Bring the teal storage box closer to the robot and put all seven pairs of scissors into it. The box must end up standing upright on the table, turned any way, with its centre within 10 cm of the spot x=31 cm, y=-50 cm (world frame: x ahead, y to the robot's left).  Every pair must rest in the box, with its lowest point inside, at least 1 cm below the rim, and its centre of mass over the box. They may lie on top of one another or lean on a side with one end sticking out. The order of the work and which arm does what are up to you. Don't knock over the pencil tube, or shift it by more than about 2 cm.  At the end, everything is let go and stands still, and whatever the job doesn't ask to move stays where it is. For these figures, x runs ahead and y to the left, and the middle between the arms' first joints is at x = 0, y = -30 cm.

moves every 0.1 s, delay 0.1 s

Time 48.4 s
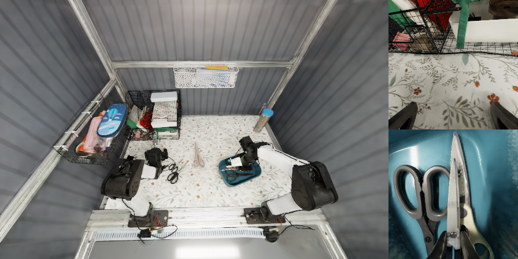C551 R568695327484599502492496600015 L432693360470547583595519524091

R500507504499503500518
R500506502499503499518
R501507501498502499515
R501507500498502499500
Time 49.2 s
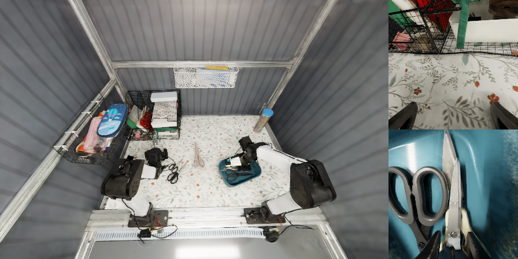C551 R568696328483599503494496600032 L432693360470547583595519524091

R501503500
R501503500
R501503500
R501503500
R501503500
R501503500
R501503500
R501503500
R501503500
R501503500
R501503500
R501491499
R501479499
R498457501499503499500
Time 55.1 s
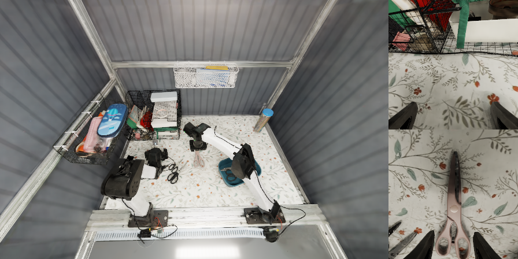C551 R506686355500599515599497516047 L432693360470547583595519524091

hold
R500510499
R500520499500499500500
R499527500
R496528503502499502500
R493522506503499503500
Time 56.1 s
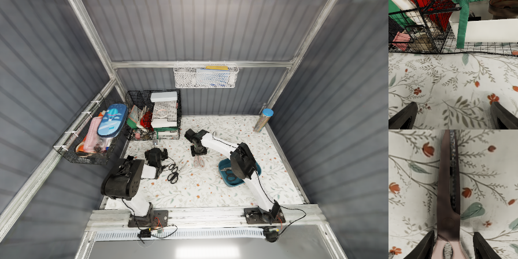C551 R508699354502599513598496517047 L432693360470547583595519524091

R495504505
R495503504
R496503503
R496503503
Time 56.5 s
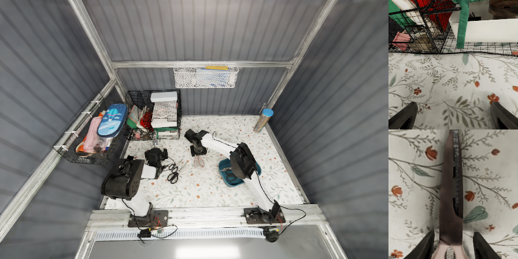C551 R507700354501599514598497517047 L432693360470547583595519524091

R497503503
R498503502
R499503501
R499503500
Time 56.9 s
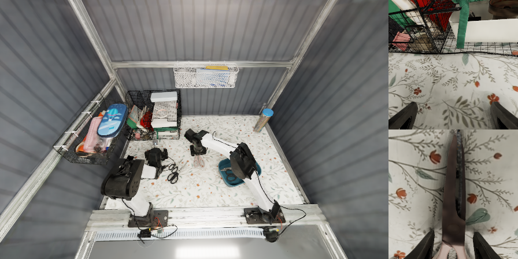C551 R506699355499599515598498517047 L432693360470547583595519524091

R499503500
R500503500
R500503501
R500503500
R500502500
R500503500
R500503500
R501503499
R501503499
R501502499500500499460
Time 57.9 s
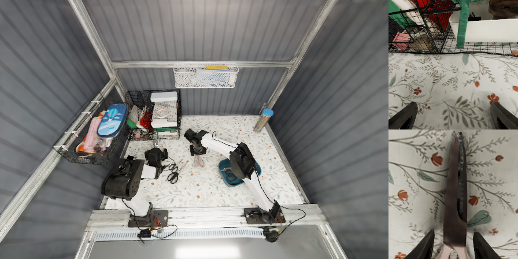C551 R506700355499599515598498517047 L432693360470547583595519524091

R501501499500500499460
R501501499500500500472
R502501500500500500474
R501501500500500500474
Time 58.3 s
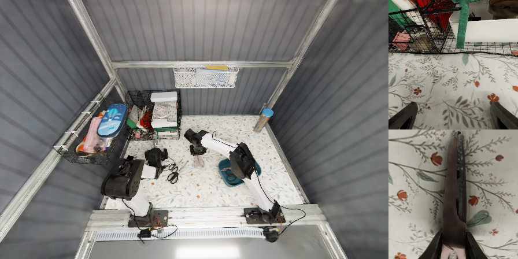C551 R506700355499599515598498517027 L432693360470547583595519524091

R501501499500500500474
hold
hold
hold
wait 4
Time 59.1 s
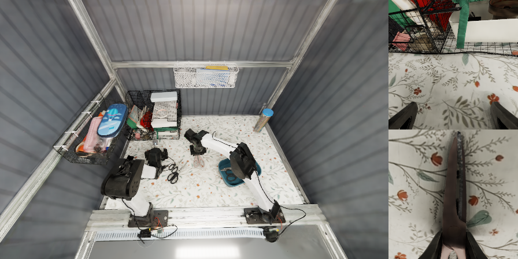C551 R506700355499599515598498517027 L432693360470547583595519524091

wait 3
R502488498
R502476498
R507452494499498499490
R510427493500496499490
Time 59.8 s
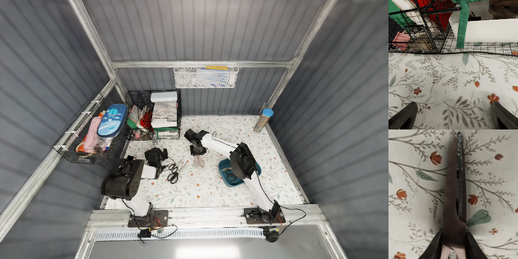C551 R507699354501599513598497518027 L432693360470547583595519524091

R522419487500484500490
R534419480500473500490
R545434473499463499490
R547452473498456499490
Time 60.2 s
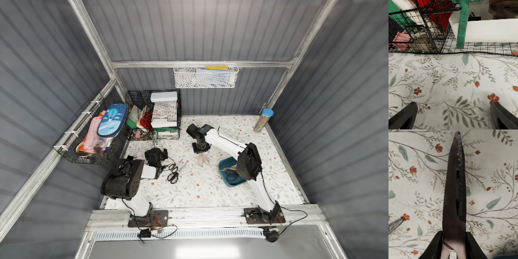C551 R515681350501599512593495536027 L432693360470547583595519524091

R542471475498451499490
R536481477497447500490
R531483480498446502490
R527480482500446505490
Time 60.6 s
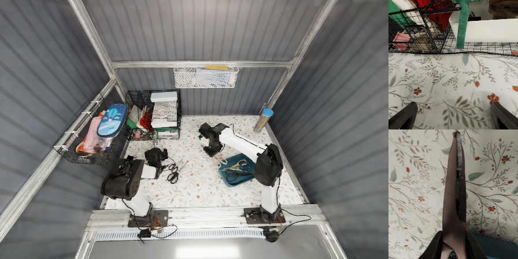C551 R531679341503600503567496574027 L432693360470547583595519524091

R525478484501446507490
R524477484502445508490
R525479483502444509490
R528482481501443509490
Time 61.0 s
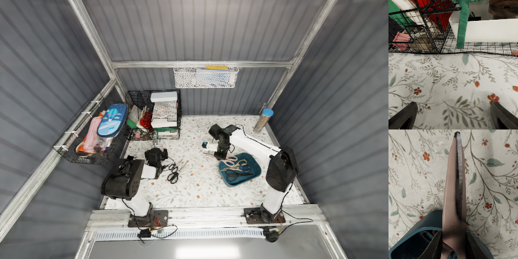C551 R542678335498600499517501599027 L432693360470547583595519524091

R531484478501443510490
R533485477501444511490
R537487473501446511490
R539488472502448511490
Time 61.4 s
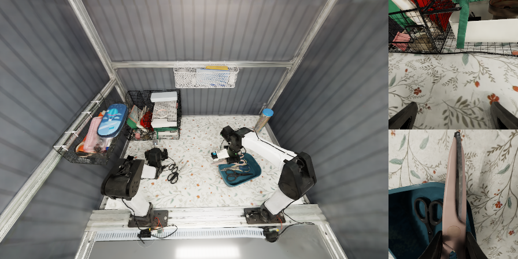C551 R553678329493600495473503596027 L432693360470547583595519524091

R538490471502457510490
R536491472502466509490
R527491477501477507490
R521491480501485505490
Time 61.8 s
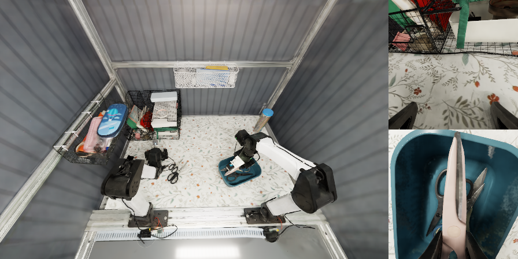C551 R567679321489599493443500582027 L432693360470547583595519524091

R509490487500491504490
R502489490500494504490
R498488494500497504490
R497488494500498503490
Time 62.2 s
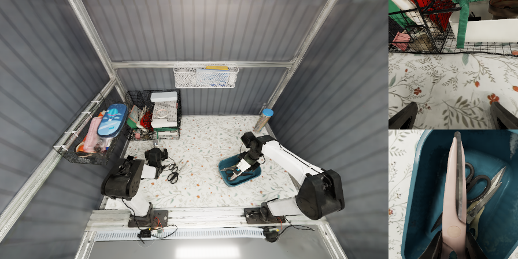C551 R570680319489599492437499578027 L432693360470547583595519524091

R497488494500499503490
R497488494500500503490
R498489495
R498492497
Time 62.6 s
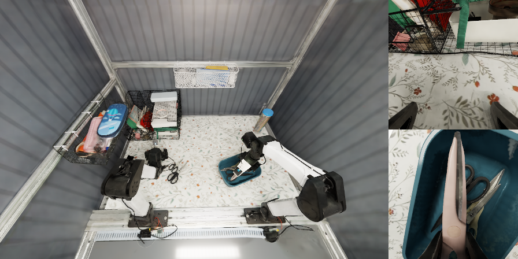C551 R569678318487599493437498577027 L432693360470547583595519524091

R499495500
R499497502
R499498502
R500499502
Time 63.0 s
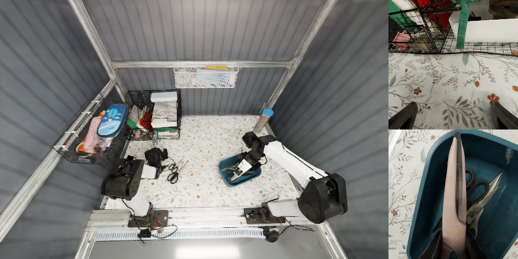C551 R569677317486599492437498577027 L432693360470547583595519524091

hold
hold
hold
hold
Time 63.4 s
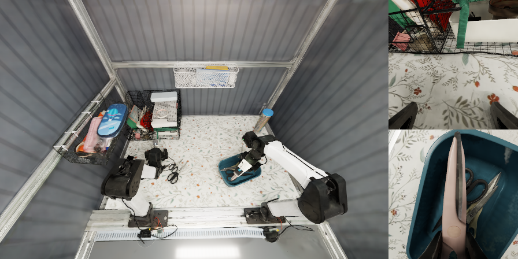C551 R569677318486599492437497577027 L432693360470547583595519524091

hold
R500511501
R499522501
R499534501
R499542501
R499541503
R498538505
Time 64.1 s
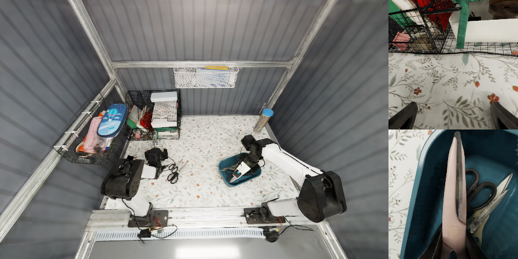C551 R569686317486599491437499577027 L432693360470547583595519524091

R498530506
R499525505
R499517504
R500513501
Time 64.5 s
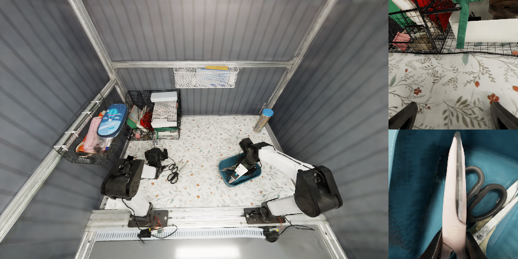C551 R569692318486599493437496577027 L432693360470547583595519524091

R500510500499499500518
R501510498499499499518
R501509497498499499516
R501509496
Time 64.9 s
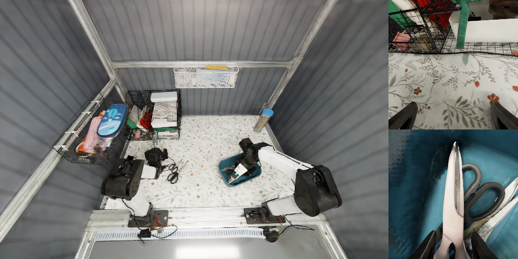C551 R568692319485599494437495577043 L432693360470547583595519524091

R501508496
R501506497
R501503499
hold
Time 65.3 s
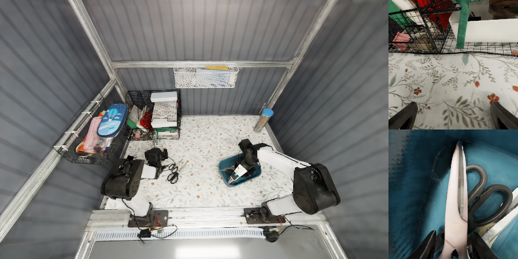C551 R569694318486599492436497577043 L432693360470547583595519524091

hold
hold
R501488499 L500488500
R501475499 L500477500
R508455501500508499506 L505467493498502501483
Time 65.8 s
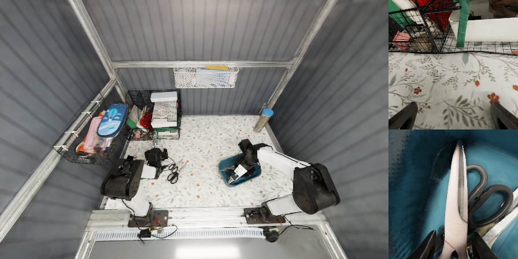C551 R569692318486599491436498577044 L432689360470547583595519524087

R515438503502516499506 L509463488495504501483
R530440502501529498517 L515476479484513504479
R541450498499539497515 L518493472473520506488
R547468495496545497519 L520508468465530508484
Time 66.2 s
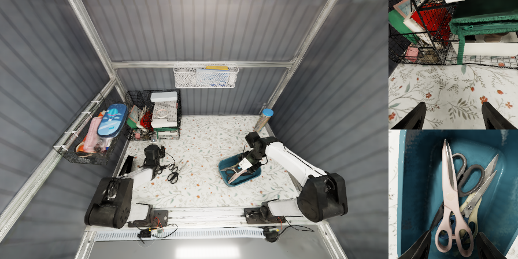C551 R578676322485599499460494592065 L436677356477552582596524512061

R546478496496547498512 L521516464461536507490
R545482500498548499518 L520520463463540506488
R544482503500548500512 L521518462466542503493
R545483506502546500510 L525515461470547500500
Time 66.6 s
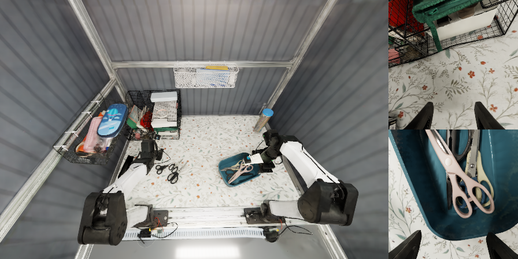C551 R593674322486599501502499600085 L439678350495573568593528476047

R545483508502544501500 L527511461473550497500
R544485509503536501500 L529511461477550494500
R541487510502529502500 L530509459480549491500
R532492508501519502500 L531506458485543489500
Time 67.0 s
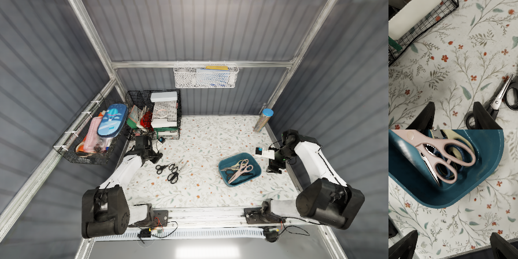C551 R609671324489599508541497591089 L444681342521586547573518434047

R524493507501511502500 L531502458489537488500
R512493505502506502500 L529500461493525489500
R504492505502503502500 L525498466495516491500
R499492504 L518497475496509493500
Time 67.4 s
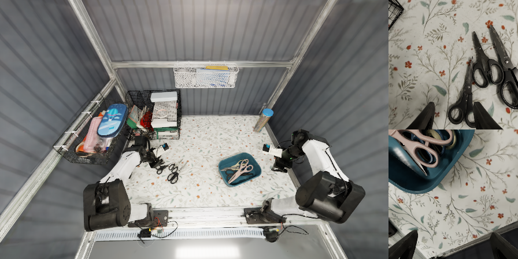C551 R616671325489599508550498587089 L449682334538587532553508415047

R499493504 L514497480496505495500
R499493504 L511498486497504495500
R499493503 L509499488496503495500
R499494503 L508499488496502495500
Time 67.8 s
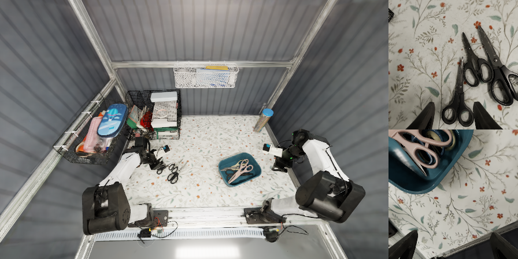C551 R616670326488599509550498587089 L451681332539587531550508414047

R499497501 L508499489496502496500
L507499490497502496500
L505499493498501497500
L503500496
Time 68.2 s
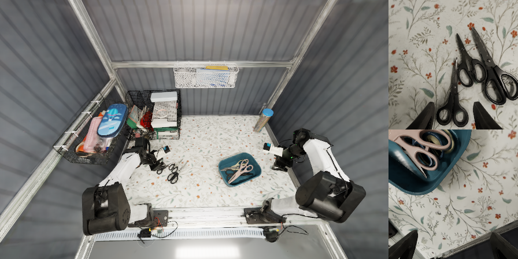C551 R615669326487599510550498587089 L452681329543586528549504413047

hold
hold
hold
hold
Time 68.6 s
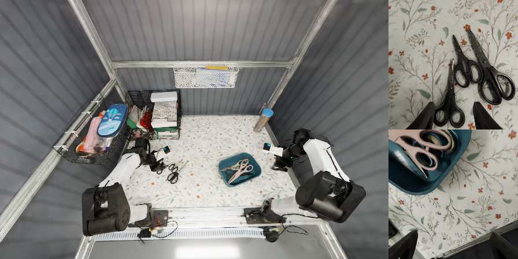C551 R615669326487599510550498587089 L453681328544586527549503413047

L497510502500501501500
L495519504500503501500
L494528505501504501500
L494533507501505501500
L494531508502503501500
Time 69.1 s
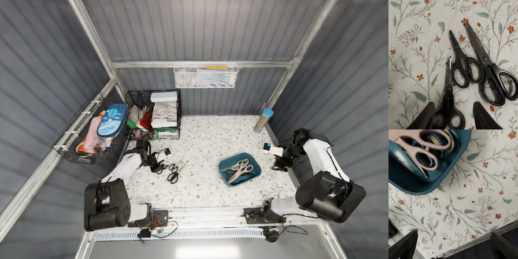C551 R615669326487599510550498587089 L453688327544587523545501411047

L495526510503502501500
L496521510504501500500
L496519509503500500500
L497515508
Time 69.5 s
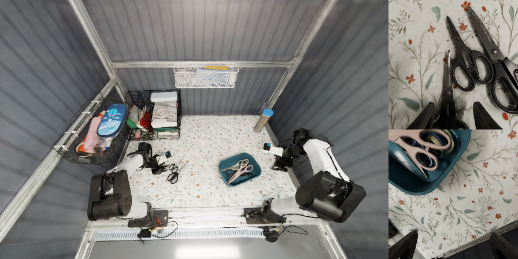C551 R615669326487599510550498587089 L452695328545586523543502410047

L497513507
L497508506
L497506505
L497504504
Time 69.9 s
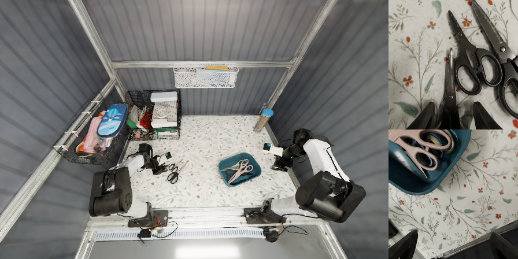C551 R615669326487599510550498587089 L452697329545586524543503410047

L498504503
L498505503
L498505502
L498504502
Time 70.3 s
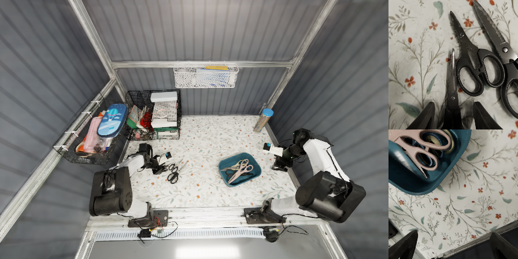C551 R615669326487599510550498587089 L452698330545586524543503410047

L498502501
hold
hold
hold
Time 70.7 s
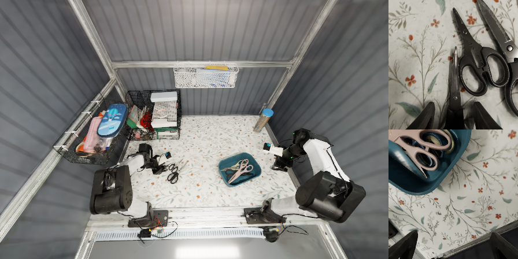C551 R615669326487599510550498587089 L451698330544586525544503410047

hold
L500500500500500500460
L500500500500500500460
L500500500500500500474
L500500500500500500480
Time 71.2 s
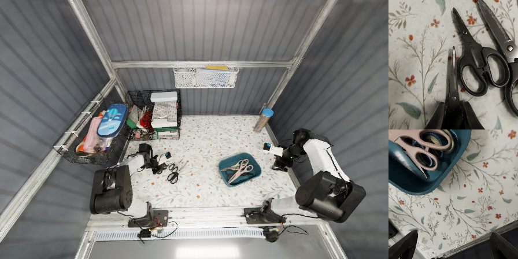C551 R615669326487599510550498587089 L451699330545586525544503410021

L500500500500500500480
L500500500500500500480
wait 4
L500486499
L500473499
L513454500
L526438502
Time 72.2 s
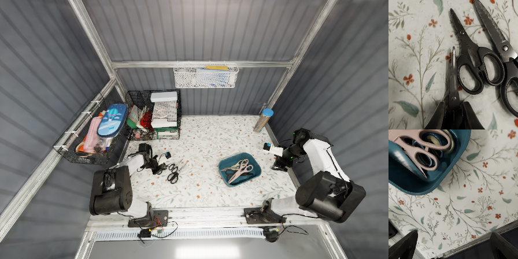C551 R615669326487599510550498587089 L451695329545586524544502410021

L549439501
L565448496499497501490
L572462493496494501490
L572467497496490502490
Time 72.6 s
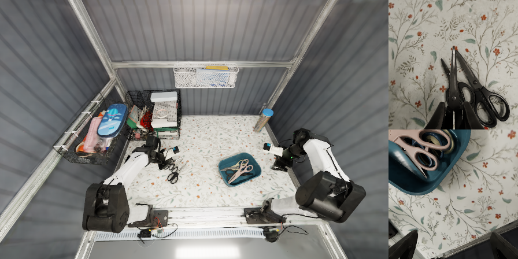C551 R615669326487599510550498587089 L476677328548585521536503407021

L574470503498486502490
L578472508500485502490
L579482511501484501490
L579487514502483501490
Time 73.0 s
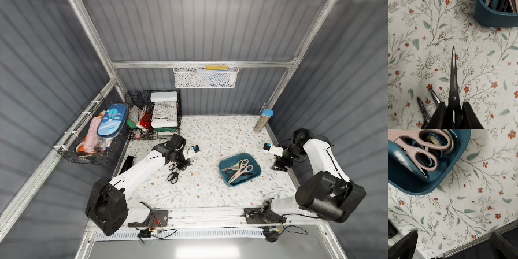C551 R615669326487599510550498587089 L504672324545587519539500408021

L579489516504483500490
L583489517505484499490
L584491517506486498490
L585493516506487498490
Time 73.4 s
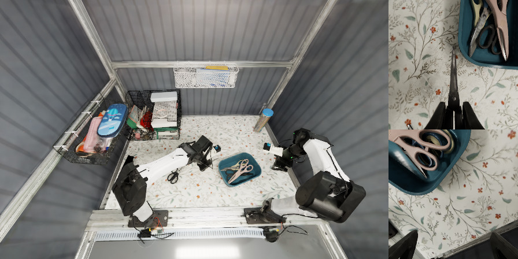C551 R615669326487599510550498587089 L528673325542588520544499410021

L582497515506488498490
L580500513506489498490
L565501510505490499490
L552501508505491499490
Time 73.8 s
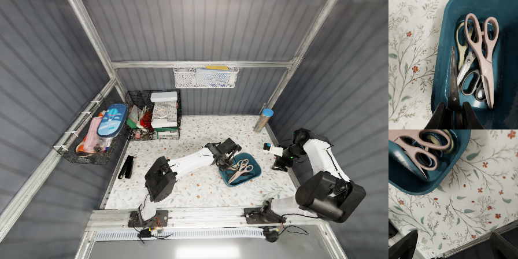C551 R615669326487599510550498586089 L555676326543587523548500412021

L536499508504492500490
L529497508504494500490
L517495508504494500490
L508494506504495500490
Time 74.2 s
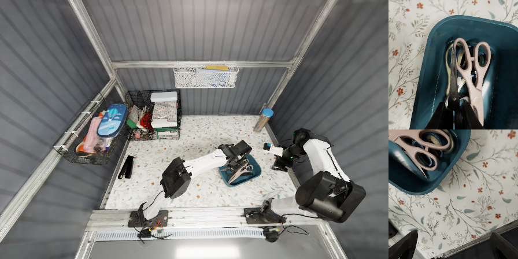C551 R615669326487599510550498586089 L566678327543587525551500414021

L502494503504496501490
L503492504505497500490
L504492505505497500490
L505491505505497499490
